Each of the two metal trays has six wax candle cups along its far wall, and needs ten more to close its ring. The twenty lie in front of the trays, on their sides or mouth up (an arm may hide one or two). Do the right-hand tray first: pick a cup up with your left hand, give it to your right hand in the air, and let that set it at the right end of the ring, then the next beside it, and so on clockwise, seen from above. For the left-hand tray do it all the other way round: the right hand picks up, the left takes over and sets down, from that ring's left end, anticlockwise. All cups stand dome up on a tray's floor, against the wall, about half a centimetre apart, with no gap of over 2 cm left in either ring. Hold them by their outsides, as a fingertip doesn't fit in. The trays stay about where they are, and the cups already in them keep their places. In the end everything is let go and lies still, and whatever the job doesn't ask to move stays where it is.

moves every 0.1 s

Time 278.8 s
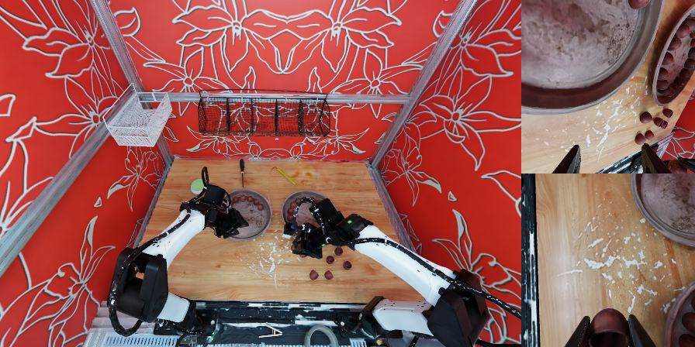C548 R529681326439579504513505599029 L483688347561578517572438531052

R476461518508495525500 L534473489509505477500
R476463516508495526500 L535469489510506475500
R476466515508495528500 L537467490511507473500
R477469516507495531500 L538468486512508470500
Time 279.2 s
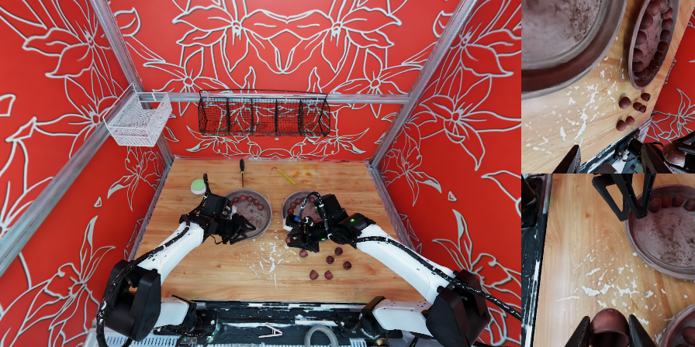C548 R524676329424565504510505599029 L491685341575564517559424527052

R478471515507495532500 L538465486513509468500
R478473514507494533500 L534463491514509466500
R479475513508494534500 L532462494515509466500
R483477511508495526500 L524463497514508473500
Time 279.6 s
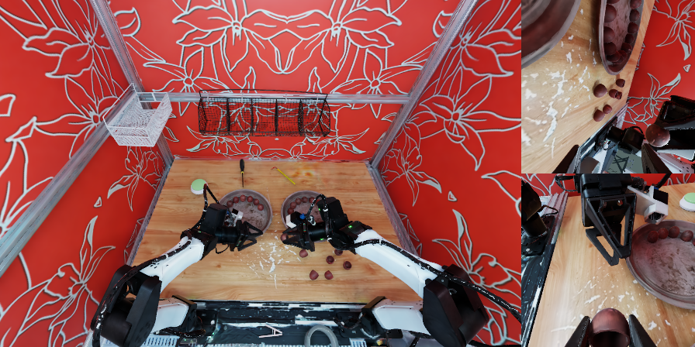C548 R520676331410544503507508599029 L498684337589543517540411522052

R486478510509496525500 L522463498515508474500
R487476510510496526500 L520465498515509474500
R489483508509496525500 L519472496514509475500
R491485508508496522500 L516473495513509477500
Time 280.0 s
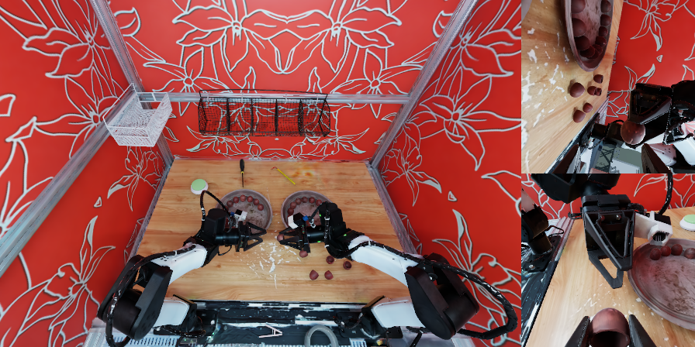C548 R517678332404527501504510599029 L503682337595525516523404517052

R492479508510497520500 L514469495514508479500
R494477507511498518500 L512467494515508481500
R495480505511498516500 L510470493514508483500
R496484505510498514500 L509473492513507485500
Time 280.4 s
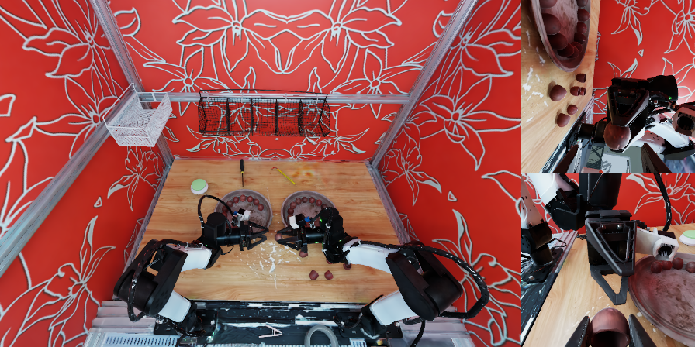C548 R515678333401515500501509600029 L505680338598511515509401512052

R497484504509499511500 L507476491512506489500
R499482503509499509500 L505477490511506491500
R500481502509499507500 L503479490510505494500
R500484502508499506500 L503484491508505495500
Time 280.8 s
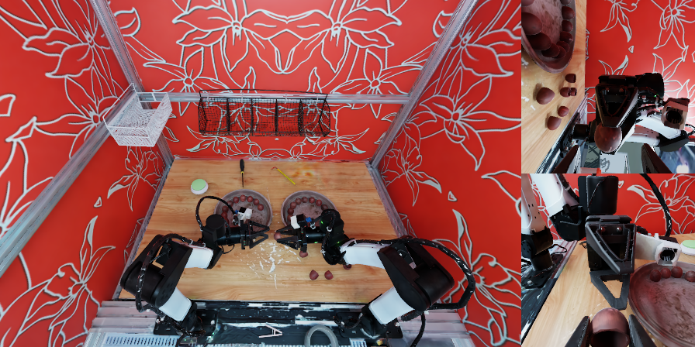C548 R514677333400510500500506600029 L506677338599505514504400508052

R500487502506500504500 L502487491507504496500
R500489503505500504500 L502487491507504496500
R500492502504500503500 L502490492506504497500
R500493502504500502500 L502492494505503498500
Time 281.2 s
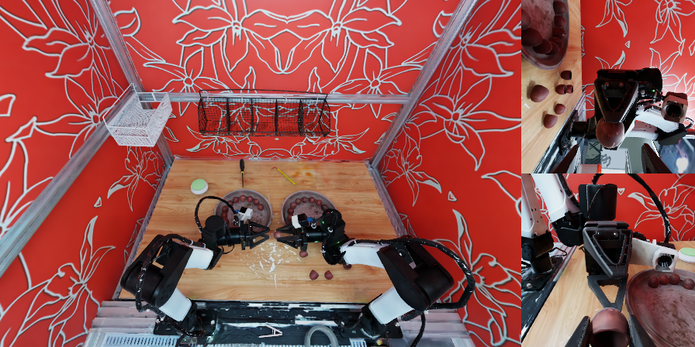C548 R514675334400507500500503600029 L506676337599503511502400505052

R500496502 L501494497503501498500
R500499501 L500496499
L500498500
hold
